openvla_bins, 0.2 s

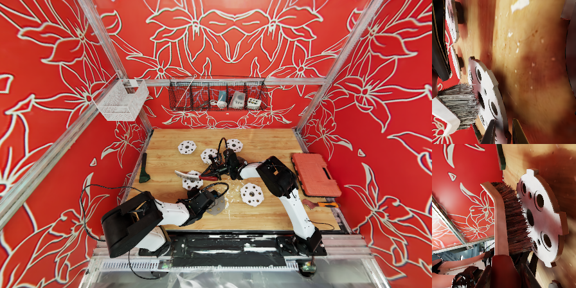R -68 180 784, -94 34 -9, 20 71 67, 30. L -119 256 784, -18 -25 95, 12 96 27, 14. Camera 791, -1 -64 -76

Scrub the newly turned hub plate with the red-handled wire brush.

118 126 129 128 128 128 0 128 128 128 128 128 128 28
